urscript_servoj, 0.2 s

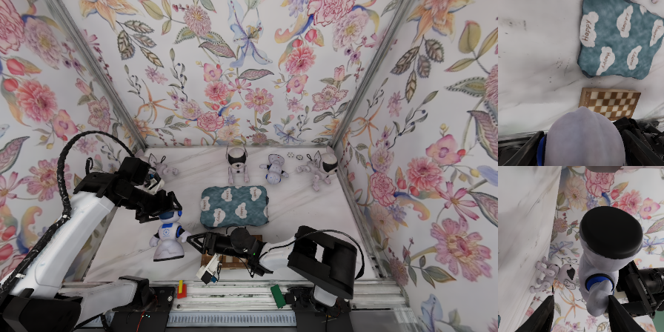R joints 65 102 34 64 -14 -110, 155 128 158, 19 98 -6, -30 12 95, 55. L joints -8 75 74 -78 18 -24, 231 218 209, 16 -34 -93, 22 -90 37, 77. Camera -52 -59 796, 64 0 -77, 0 -100 0
servoj([1.1328, 1.7732, 0.5938, 1.1146, -0.2505, -1.9171]) # right
rq_move(109) # right
servoj([-0.1343, 1.3008, 1.2993, -1.3672, 0.3184, -0.4244]) # left
rq_move(51) # left

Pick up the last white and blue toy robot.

servoj([1.0764, 1.5836, 0.4104, 1.1592, -0.2937, -1.8096]) # right
rq_move(106) # right
servoj([-0.1299, 1.3036, 1.2998, -1.3692, 0.3269, -0.3807]) # left
rq_move(160) # left
